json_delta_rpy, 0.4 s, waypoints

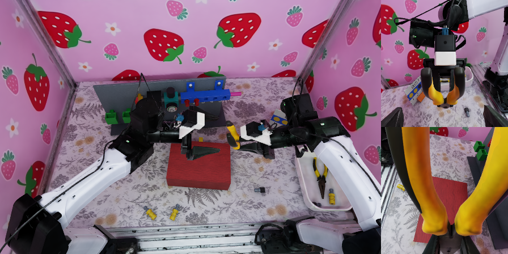R 239 -130 263, 16 83 -53, 98 -6 20, 24. L 233 -44 339, -3 -100 -9, -97 5 -22, 87. Camera -90 42 874, 55 -4 -84, -5 -100 1

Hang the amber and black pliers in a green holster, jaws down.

{"right": {"position": {"x": -0.6, "y": 3.2, "z": 7.8}, "rotation": {"roll": 1.5, "pitch": -1.6, "yaw": 1.0}, "grip": 0.00}, "left": {"position": {"x": -0.5, "y": -0.1, "z": 6.0}, "rotation": {"roll": -0.3, "pitch": -0.5, "yaw": -0.2}, "grip": 0.94}}
